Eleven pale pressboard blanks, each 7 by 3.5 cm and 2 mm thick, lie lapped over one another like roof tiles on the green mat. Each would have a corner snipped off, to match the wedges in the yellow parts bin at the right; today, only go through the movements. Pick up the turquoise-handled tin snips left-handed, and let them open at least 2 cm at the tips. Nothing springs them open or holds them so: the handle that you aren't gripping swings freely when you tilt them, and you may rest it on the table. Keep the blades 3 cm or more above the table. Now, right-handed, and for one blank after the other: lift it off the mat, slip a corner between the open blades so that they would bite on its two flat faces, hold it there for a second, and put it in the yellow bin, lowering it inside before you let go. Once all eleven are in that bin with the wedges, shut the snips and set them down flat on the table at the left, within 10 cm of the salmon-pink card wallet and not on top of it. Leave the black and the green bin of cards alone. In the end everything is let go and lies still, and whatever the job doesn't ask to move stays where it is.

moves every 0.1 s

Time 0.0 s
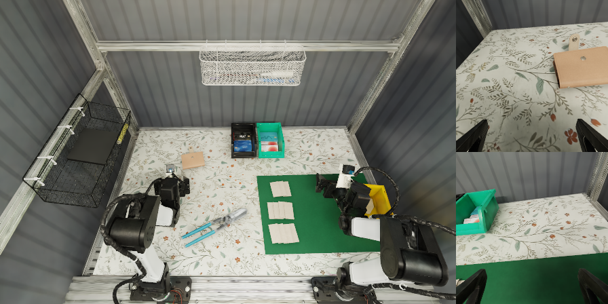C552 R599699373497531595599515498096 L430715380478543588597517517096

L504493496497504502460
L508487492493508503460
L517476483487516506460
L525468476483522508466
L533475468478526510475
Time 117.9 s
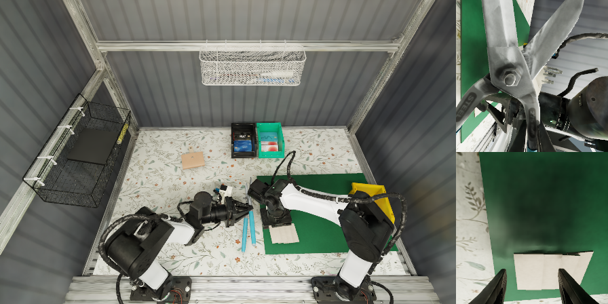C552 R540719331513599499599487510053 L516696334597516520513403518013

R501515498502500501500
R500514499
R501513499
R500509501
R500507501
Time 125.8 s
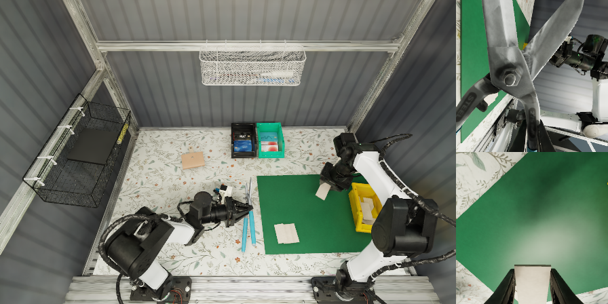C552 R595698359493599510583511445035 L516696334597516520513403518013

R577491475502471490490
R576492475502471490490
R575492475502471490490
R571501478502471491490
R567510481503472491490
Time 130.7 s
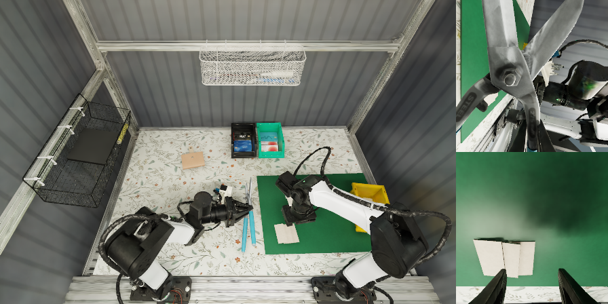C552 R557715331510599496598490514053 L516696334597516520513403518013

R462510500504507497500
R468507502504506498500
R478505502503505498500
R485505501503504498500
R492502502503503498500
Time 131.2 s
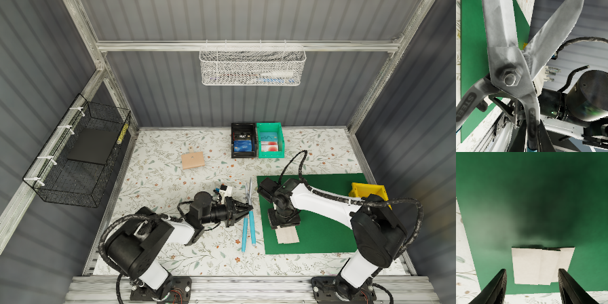C552 R546718330511599497599489512053 L516696334597516520513403518013

R497501502503503498500
R499500503502502498500
R500500503502502498500
R500500503502501498500
R500501503502501498500
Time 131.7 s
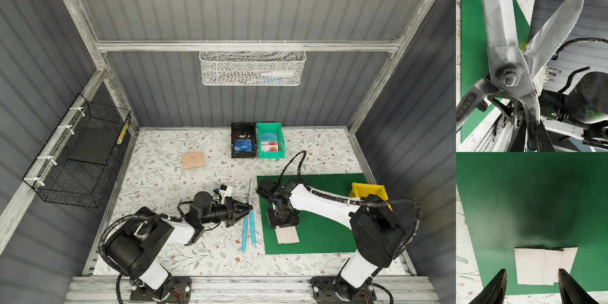C552 R545718330511599497599489510053 L516696334597516520513403518013

R500500502502501498500
hold
hold
hold
hold
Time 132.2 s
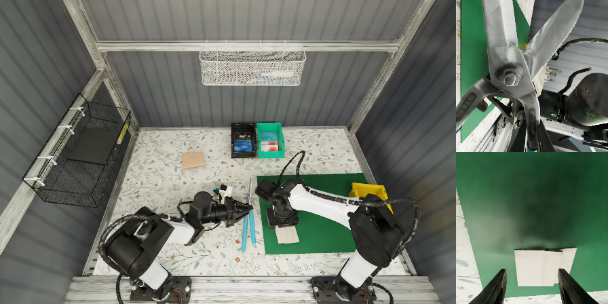C552 R545718330512599499599488509053 L516696334597516520513403518013

hold
hold
R500505500
R500509500
R500512500501500500500
R502513498
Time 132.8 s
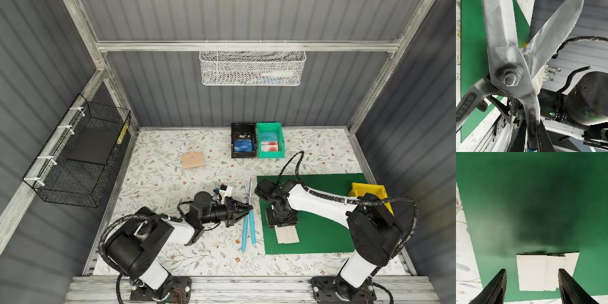C552 R545719331512599500599488509053 L516696334597516520513403518013

R503514497
R503514496500500499500
R503515496
R504512496
R504509496
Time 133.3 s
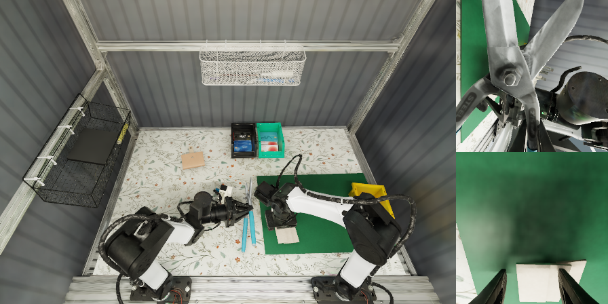C552 R544722331512599501599488509053 L516696334597516520513403518013

R504506497
R504506496
R505505495
R505505495
R505504496
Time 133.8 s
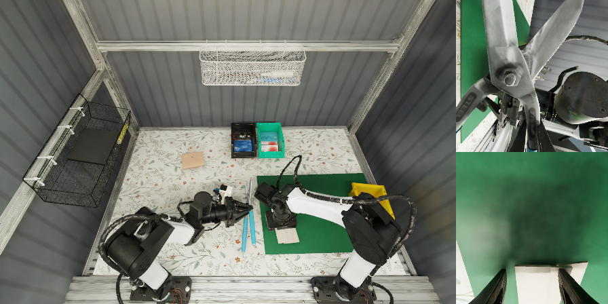C552 R545723331512599501599488509053 L516696334597516520513403518013

R503503498
R501502499
R501501499
R501501499
R501501499
R501501499
R501501499
R501501499
R501501499
R501501499
R501501499
R501501499500500500473
R501501499500500500473
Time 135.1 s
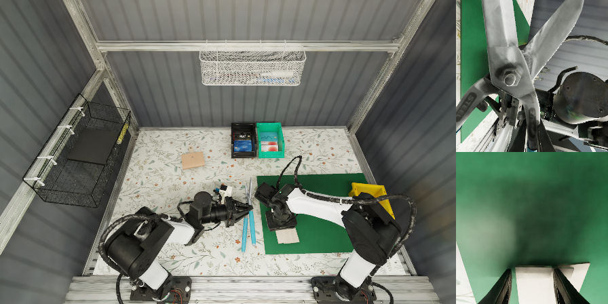C552 R545724331511599501599489509038 L516696334597516520513403518013

R502501499500500499485
R503500498500500498492
R503500499500500498492
R503500499500500498492
R503488499500505500490
R503475499500509501490
R502458506501518504490
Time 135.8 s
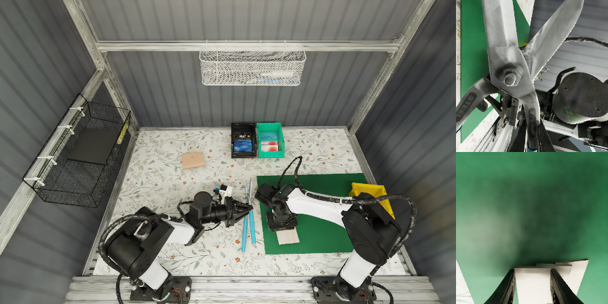C552 R546723329514599499599487505035 L516696334597516520513403518013

R497442516502525509490
R490443532505531513490
R490455538504533514490
R491470539502534514490
R490479540501534513490
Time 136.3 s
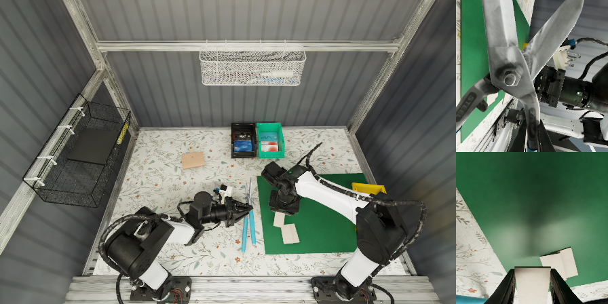C552 R546709341502600501595498468035 L516696334597516520513403518013

R488483544501534514490
R486483546501534514490
R485481548503534515490
R485479550504534515490
R485480546504531514490
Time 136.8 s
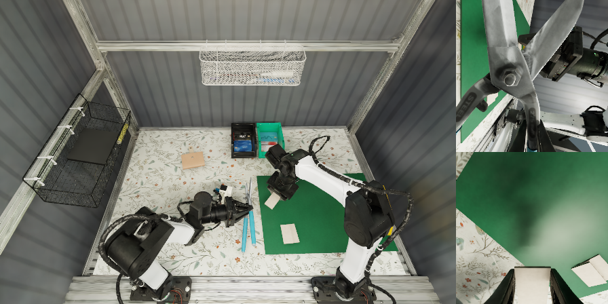C552 R544708356492600503573508432035 L516696334597516520513403518013

R484480543504529514490
R476481534504522512490
R468480527503517510490
R465480520503511508490
R465481512503506506490
